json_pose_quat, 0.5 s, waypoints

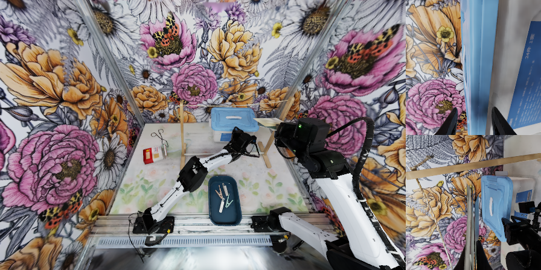R 321 -284 394, 93 -9 -36, -35 9 -93, 8. L 494 -166 182, 98 -8 -17, -17 0 -99, 42. Camera -67 58 795, 65 -1 -76, -1 -100 0
{"right": {"position": [0.321, -0.284, 0.394], "rotation": [0.393, -0.537, 0.625, -0.409], "gripper": 0.008}, "left": {"position": [0.494, -0.166, 0.182], "rotation": [0.434, -0.522, 0.557, -0.478], "gripper": 0.042}}

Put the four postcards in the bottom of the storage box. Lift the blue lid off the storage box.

{"right": {"gripper": 0.000}, "left": {"position": [0.495, -0.166, 0.183], "rotation": [0.432, -0.520, 0.563, -0.476], "gripper": 0.020}}
